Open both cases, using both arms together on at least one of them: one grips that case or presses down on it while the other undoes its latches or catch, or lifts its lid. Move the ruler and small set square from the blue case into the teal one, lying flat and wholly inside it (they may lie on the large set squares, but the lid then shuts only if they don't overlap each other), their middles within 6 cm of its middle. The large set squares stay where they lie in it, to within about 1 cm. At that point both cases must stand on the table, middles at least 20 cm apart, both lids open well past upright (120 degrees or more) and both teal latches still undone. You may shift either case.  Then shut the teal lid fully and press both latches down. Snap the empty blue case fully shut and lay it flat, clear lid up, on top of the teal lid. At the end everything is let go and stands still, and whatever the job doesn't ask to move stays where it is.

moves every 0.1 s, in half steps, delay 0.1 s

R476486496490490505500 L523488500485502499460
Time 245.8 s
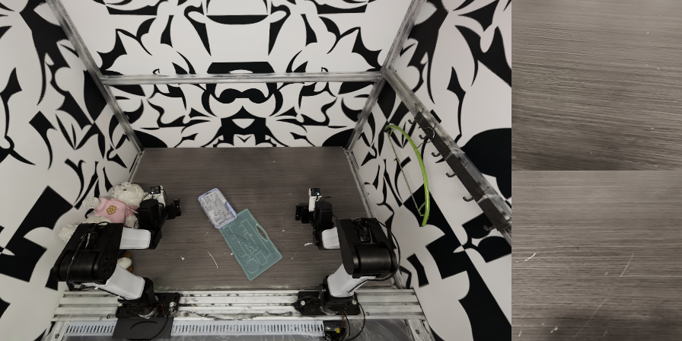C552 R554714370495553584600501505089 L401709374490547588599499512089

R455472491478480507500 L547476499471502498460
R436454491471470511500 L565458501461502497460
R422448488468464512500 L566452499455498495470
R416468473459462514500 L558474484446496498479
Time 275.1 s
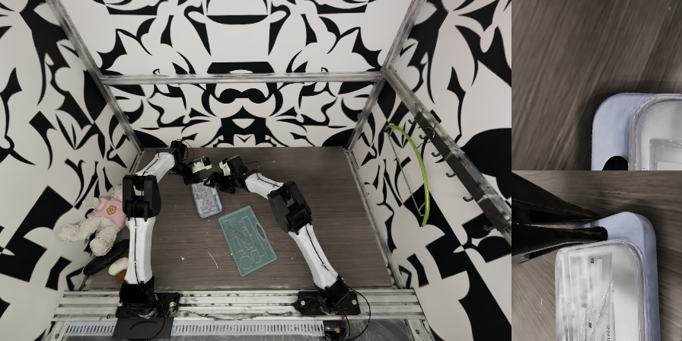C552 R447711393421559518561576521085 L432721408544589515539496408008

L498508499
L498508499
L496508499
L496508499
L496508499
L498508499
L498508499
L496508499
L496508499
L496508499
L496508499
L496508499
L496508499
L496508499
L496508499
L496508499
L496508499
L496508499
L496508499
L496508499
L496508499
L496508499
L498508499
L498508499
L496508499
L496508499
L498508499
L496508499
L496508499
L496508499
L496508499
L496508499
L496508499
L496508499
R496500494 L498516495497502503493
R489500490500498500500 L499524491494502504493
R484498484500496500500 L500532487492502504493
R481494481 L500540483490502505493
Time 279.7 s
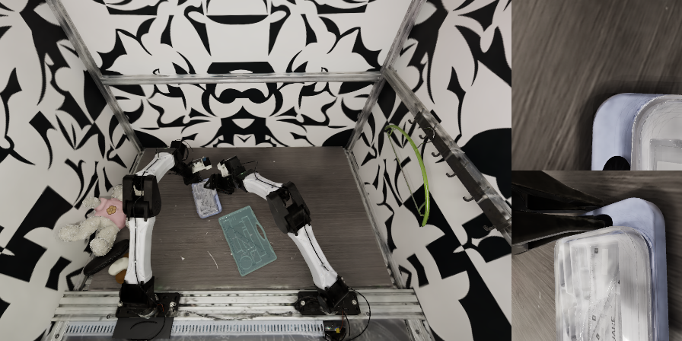C552 R446712390423562516564574521062 L432721408544588514538496408008

R478388490507494511483 L495558477483498507493
R475378492508494513489 L495558479485498507493
R475376493509492516486 L494558481485498507493
R474372495511492518491 L494558481485496507493
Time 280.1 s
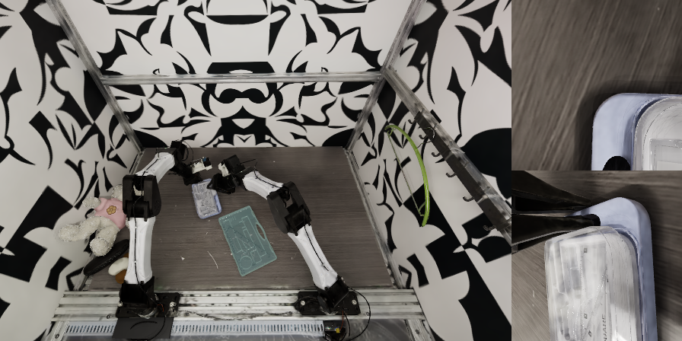C552 R448711390427566515568571517042 L433721407546588513537495407008

R473374499514492522494 L492540491491496508493
R470374500516492522500 L490522503498496506493
R470374500516492522500 L487514506500494506493
R470374502516492522500 L488508511501494504493
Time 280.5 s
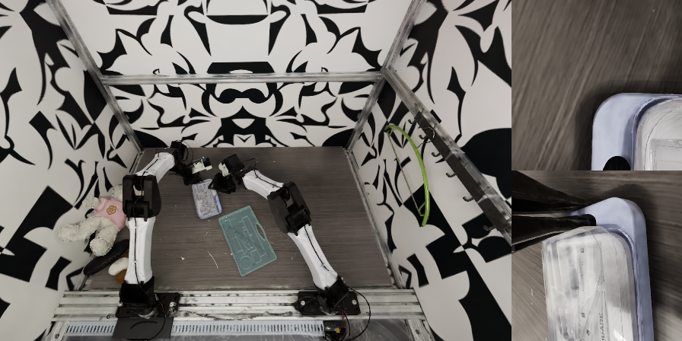C552 R448711390428567515569571516036 L433721406546588513537494407008

R470404502516494522500 L486508510502494507493
R470434502517496523500 L489510509502494507493
R469464504518498521500 L490510509502496507493
R471466505516500520500 L490510509500496506493
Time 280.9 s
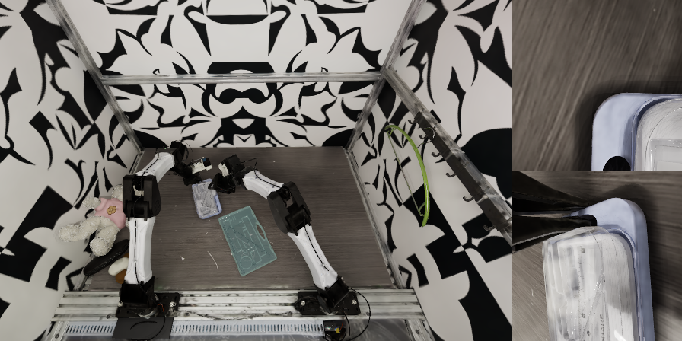C552 R448712390426566515568571517035 L433721407546588513537494407008

R470432507517502519505 L491510508500496506493
R473404510517502519506 L491508508500496506493
R473388510517502519500 L494510506
R473382510517502519500 L494508506
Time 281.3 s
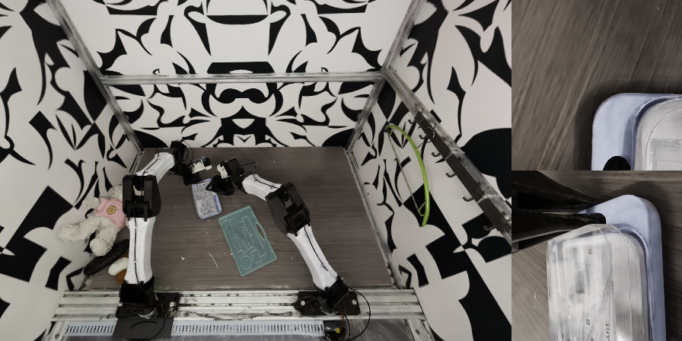C552 R446713389424563517565573520041 L432721407545588513537495407008

R476394509515502518500 L494508506
R477404507513500517500 L494508506
R475410504514500515500 L494508506
R476416502512500515500 L494510506
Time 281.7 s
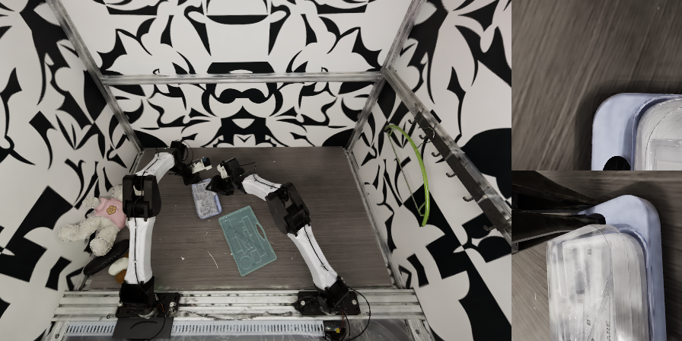C552 R446713389424563517565573519041 L432721407545588513537495407008

R476422502512498515500 L494508506
R477426500510498514500 L494508506
R477432499508498513500 L494508506
R477436499508498513500 L494508506
R477436499508498513500 L494508506
R477436499508498513500 L494508506
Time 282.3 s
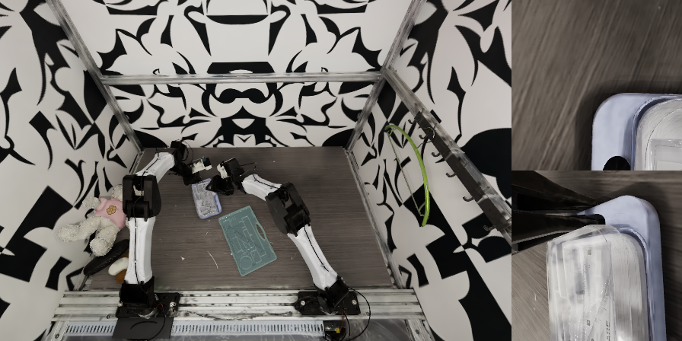C552 R446713390424563518565573519041 L432721407545588513538494408008

R477436499508498513500 L496506505
R478436497506496513500 L496506505
R478438497506496513500 L496506505
R478438497506496513500 L496506505
R478438497508496513500 L496506505
R478438497506496513500 L496506505
R478438497506496513500 L496506505
R478438497506496513500 L498506506
R478438497506496513500 L499506504
R478438497506496513500 L496506505
R478440497506496513500 L496506505
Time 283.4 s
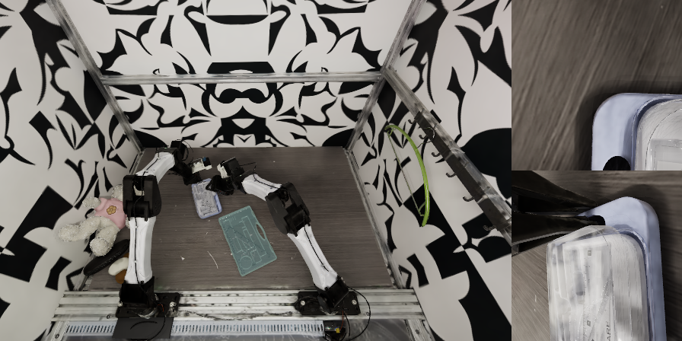C552 R446713390424563518565573519041 L432721407545589513538494408008

R480440497508496513500 L496506505
R480442497509496511500 L498506506
R486464497509494511500 L498506506
R492486497508494509500 L496506505
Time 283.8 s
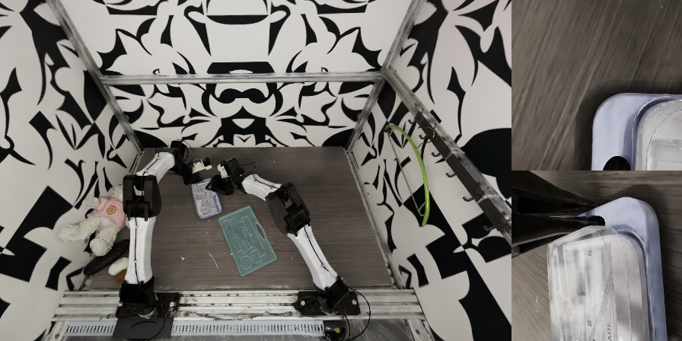C552 R446713390424563518565574518041 L432721407545589513538494408008

R492484497508494509500 L497522501497500501514
R493482496508494509500 L499536496494500500505
R495482496506496506500 L501514498
R495484496504496506500 L502492494496502499500
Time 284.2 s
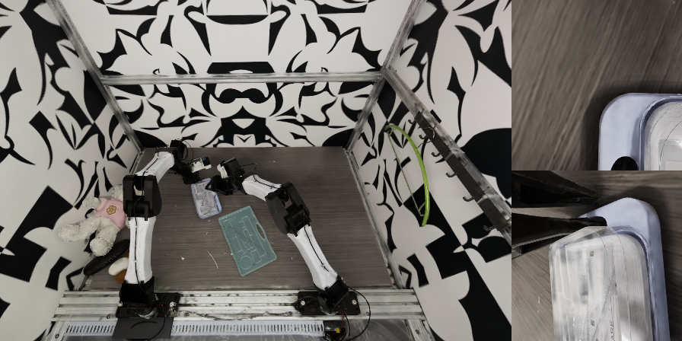C552 R445712390423561519564575519041 L431721408543589513539495408015

R497488497503496503500 L497476503496502499500
R498492495 L494460511494502498500
R503480499504500501500 L475446498496496499495
R509470510505504498500 L452436473494490498495
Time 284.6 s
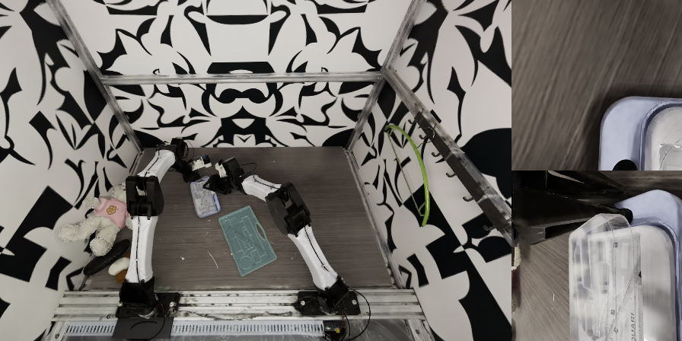C552 R442709389420557518560577523041 L430720411541590513539495408012

R520464522506510496500 L433430449492486499500
R524478527503512492500 L440422458498488499500
R521486526501512492500 L440414458499486497500
R517496523499514491500 L444410453499486497500
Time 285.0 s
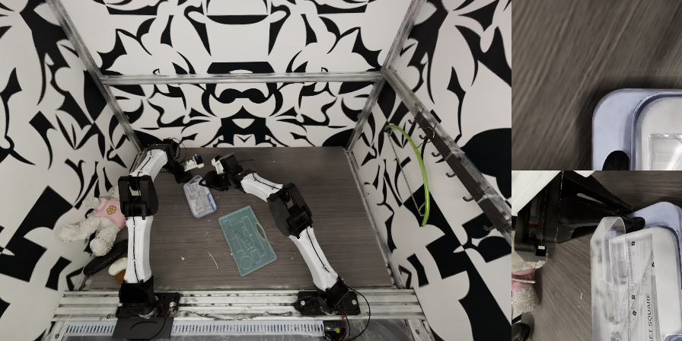C552 R440700388417553519556578527041 L420719407538592511546491412007

R516504516499514491500 L442410448497486497500
R511504512497516490500 L434412441497484497500
R507502511498516493500 L432416439498484495500
R507500515498518493500 L439420437498484495500
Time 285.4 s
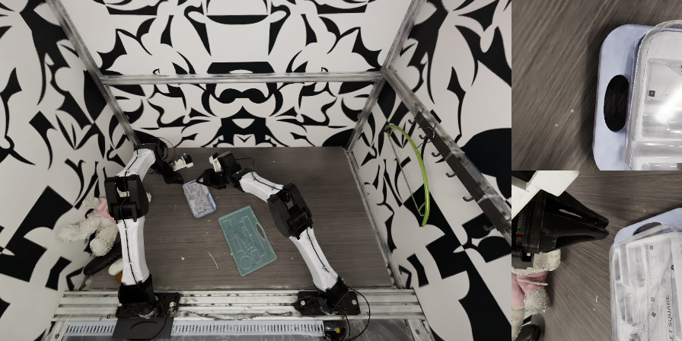C552 R438696387416551519555579527041 L409714401535593511554489417007

R503496516499518496510 L480432428502492494500
R498490518501520496510 L520444418504498495500
R495488520503520499505 L544452416508502494500
R484490516502522501500 L541448455514504496500
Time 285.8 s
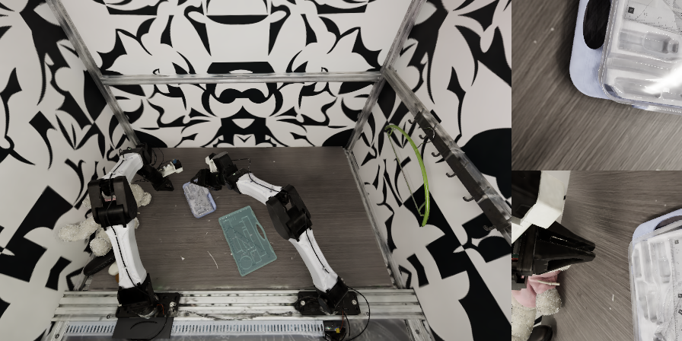C552 R434692385416550520553581526050 L403712388534594508560485422007

R474494514502524501500 L529448489516504495500
R464514513500526500500 L517450506515504494500
R458534511500528500500 L513456498511502493500
R461556514497526497500 L515456494508502494500
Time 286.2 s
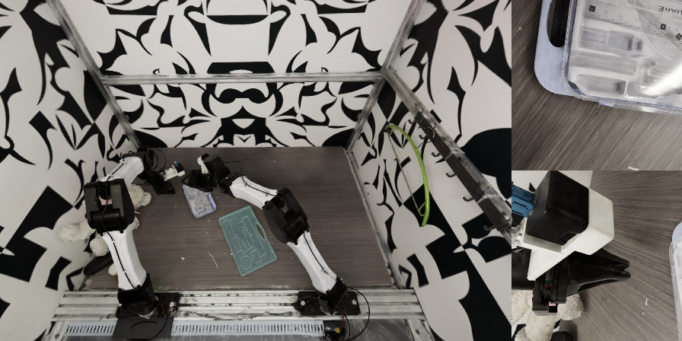C552 R425686380413544523549583525050 L406711386534594510560487421007

R468578519494524492500 L515456494508504494500
R478592528494524487500 L515456493506504494500
R488602534493522483500 L516456491506504494500
R503598539494520481500 L508460490507502492500
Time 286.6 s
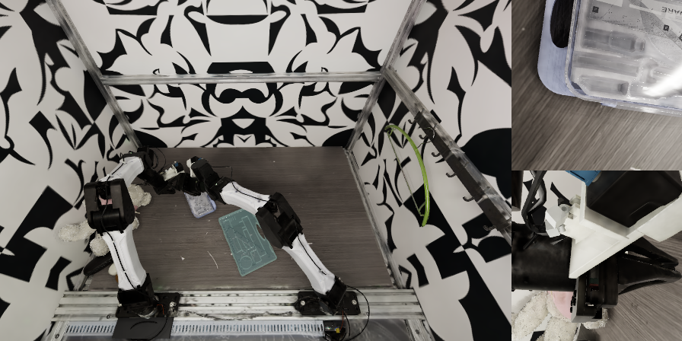C552 R415684375412540525546586524050 L406711386533594511560488421007

R517592542494520481500 L498462489507500492500
R526588541494518481500 L489488482505502491500
R528590541494518481500 L483514475502502488500
R529588539494518481500 L479530469500504487500
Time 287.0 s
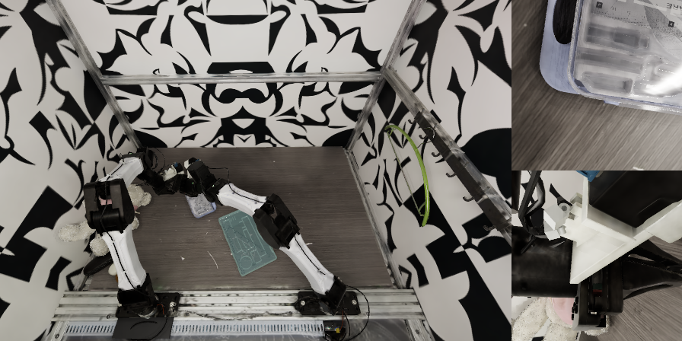C552 R413685375412539527546586524050 L403713385533594511561487422007

R529590539494516481500 L479536474502506488500
R547580561494522481500 L489532482504508489500
R565570582494526481500 L500526483505508487500
R581562602494530481500 L505516487506508487500
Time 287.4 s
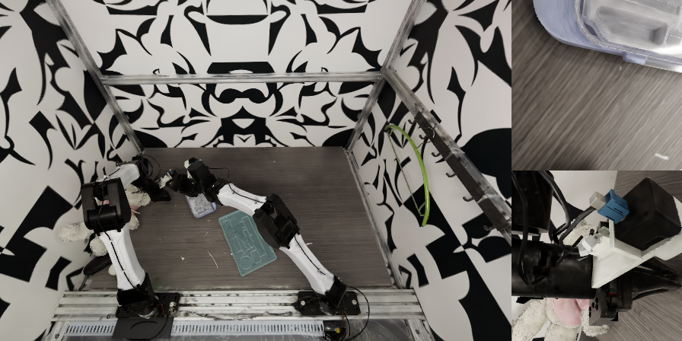C552 R413685376412539527546586523050 L398721382533594510562486423007

R579560597494528481500 L508502490506508487500
R586548601495530484500 L503506486505506491500
R587536598497528484500 L496510482504506493500
R591526597496528486500 L488516479502506494500
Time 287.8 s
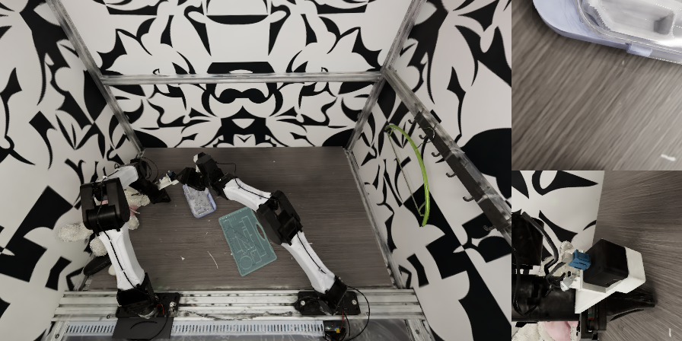C552 R421686386415541533548585519050 L398722382537592511562485423006

R578524582496524486500 L488516479501506496500
R589518567498522487482 L484498484502506501500
R605514557500518487482 L481480489505506504500
R620514550500516487491 L477462494507504504500
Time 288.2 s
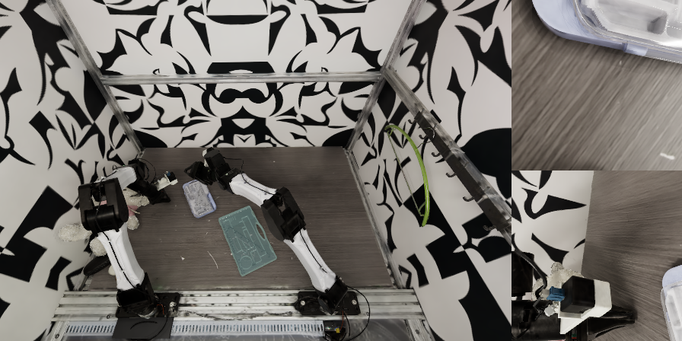C552 R429685393417542537550585515038 L398722382540591513560485422006

R605518547500514487500 L475458493509504505500
R594534528500508487500 L489432488507504504512
R583554503498502487500 L512406483507504504512
R586570483497496484500 L528382480505506504507
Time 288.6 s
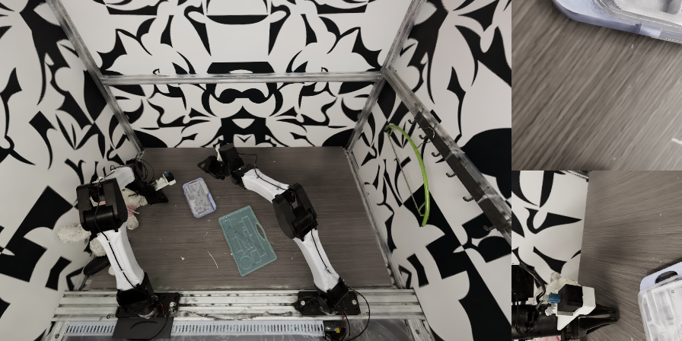C552 R443683396419543539551585513033 L395721381536592513561487422017

R566558493499498485500 L529388484508504501500
R577540503502500488500 L553402476505496498500
R595530512504502489500 L573424460499488496500
R620534508503502486500 L590434447496482494500
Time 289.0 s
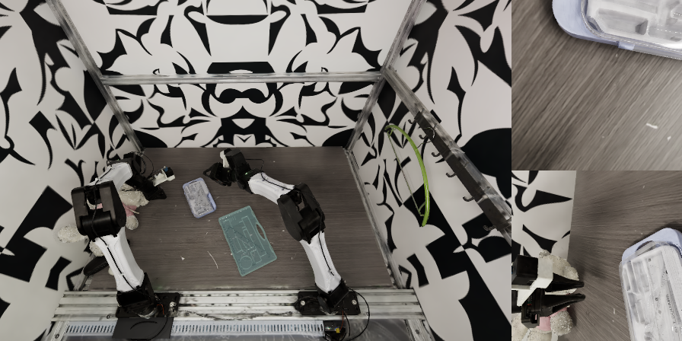C552 R448686390417545533552584515033 L397712380533593515562491422017

R596532516503504486500 L569444458498486493500
R592536510503502486500 L565446472502478494500
R595542501501500485500 L567450479504470495500
R610552489497498484500 L579454472504464495500
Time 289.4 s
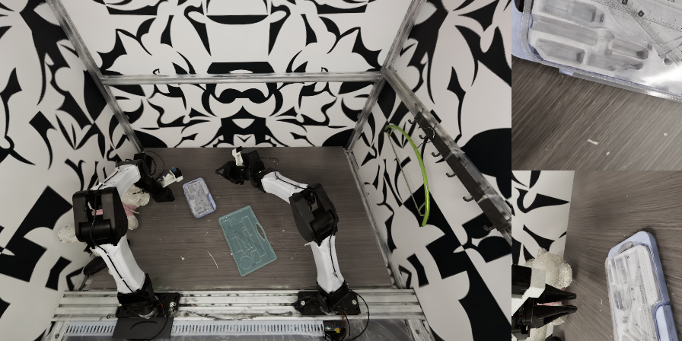C552 R460684390417545533552584517033 L408708375531594513568488428017

R618548490497498484500 L594450473504464495500
R625546494499498485500 L593450477504462493500
R620550489497498484500 L586454477504458493500
R617554481495496484500 L585460474502458494500
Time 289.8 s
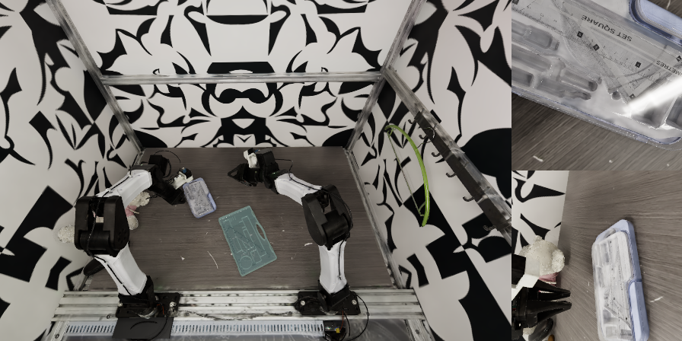C552 R474684387416545531552583521033 L421706371527595516579488440017

R615556478493496483500 L586464470502458494500
R616556476491494482500 L586464470502458494500
R619556475491494482500 L585466468501458496500
R616558470489494483500 L584464470501458496500
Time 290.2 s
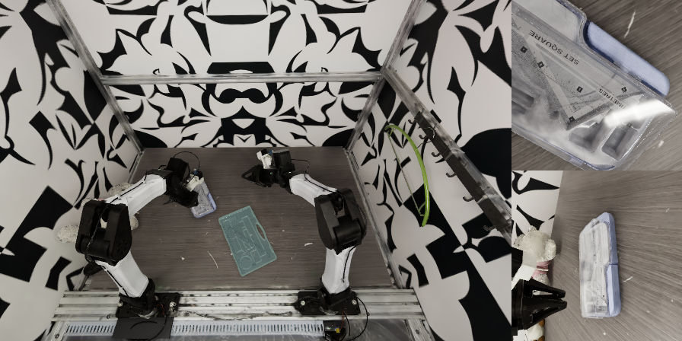C552 R488684385416546530553581525033 L435706367522596519589488455017

R616560464487494483500 L582464471501458496500
R615560461487494483500 L581464469502456494500
R614558459486492485500 L579462472502456494500
R612558456486492485500 L582460476502456494500
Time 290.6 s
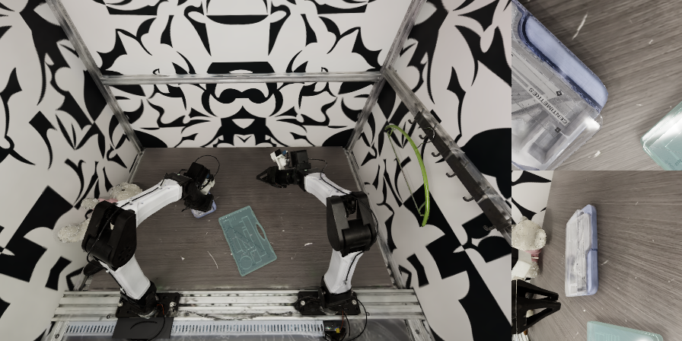C552 R503684383417548528555579528033 L449706362516597519595490472017

R611558454484492486500 L584462478502458494500
R610554451483492488500 L581472473497458497500
R608548450485490488500 L575482467494458500500
R578538459486492491500 L545482473494468500500
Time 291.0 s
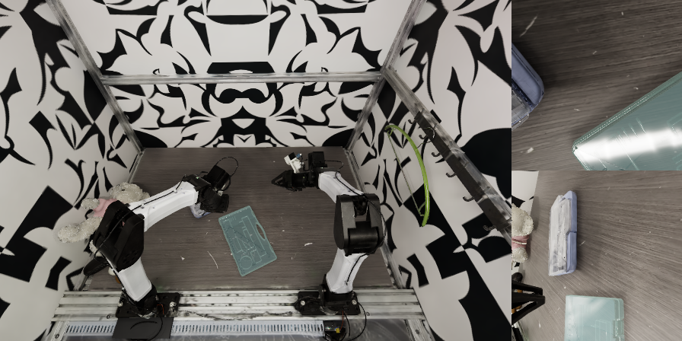C552 R519687380418551525557577529033 L464703359513596524599489489017

R547536468487492494500 L544480471494468500500
R525538471485496495500 L549476468494466500500
R515538475482498496500 L564476467494462500500
R515538480482500496500 L576480456492464499500
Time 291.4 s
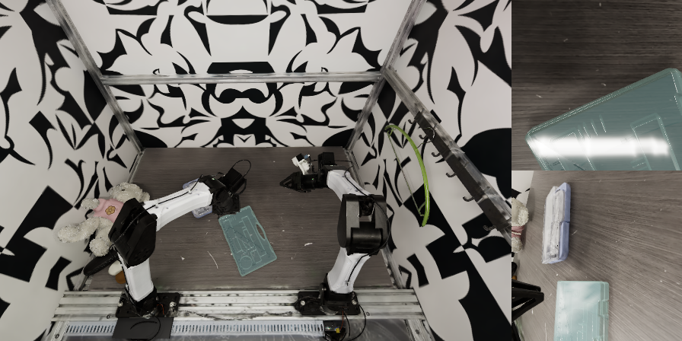C552 R525687378418552524557576532033 L474703357509597524599490505017

R517538482482500496500 L571482455491462501500
R517538482482500496500 L564480456490460503500
R517538482482502496500 L564482456490458503500
R518538485482502496500 L557484456490460505500
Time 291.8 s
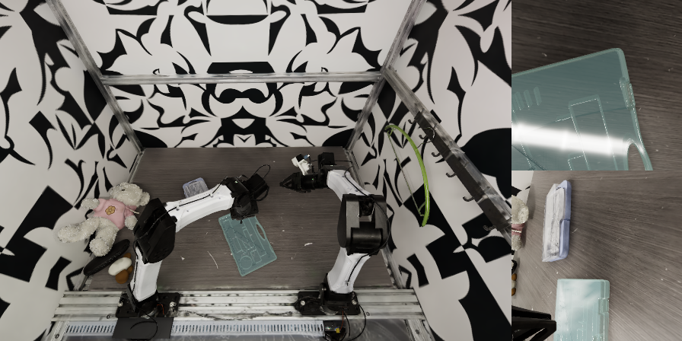C552 R525687377418552523557576532033 L490703353506597523597489522017

R518538485482502496500 L544486458490464505500
R518538485482502496500 L528484461489470507500
R518538485482502496500 L507494467491478508500
R518538485482502496500 L495502473493484508500
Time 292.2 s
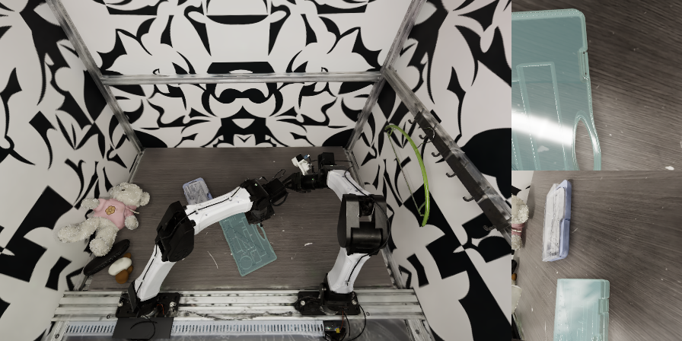C552 R525687377418552523557575533033 L502704350503598521592489537017

R518538485482502496500 L489508475494490506500
R515536486482502496500 L493506478494494504500
R512532489484502497500 L495504479494498504500
R511522493489504496500 L496504480
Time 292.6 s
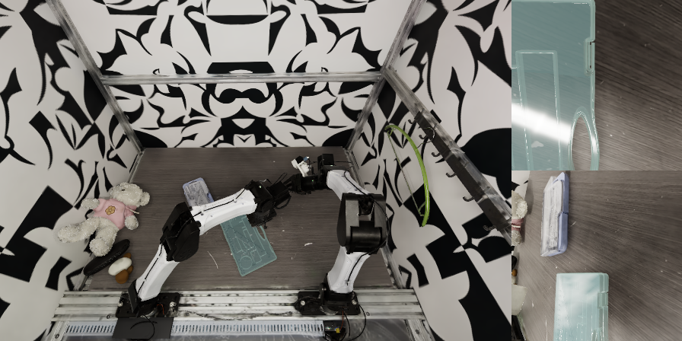C552 R525689375418553520557577529033 L502707348500598520589492544017

R510514497493504496500 L498504480497500503500
R511512499495504496500 L500504481
R511512499495504496500 L498500480497500503500
R509512499495504496500 L493498483
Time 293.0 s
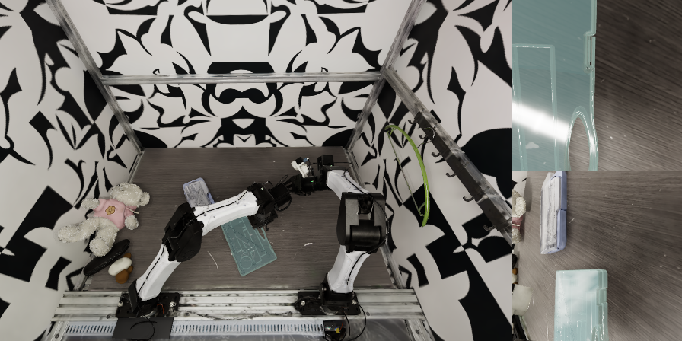C552 R525690375418553519557577529033 L503709348499598519589492545017

R509512499495504496500 L491496484
R511512499495504496500 L491490484
R511512499495504496500 L492486487
R509512499495504496500 L492484487
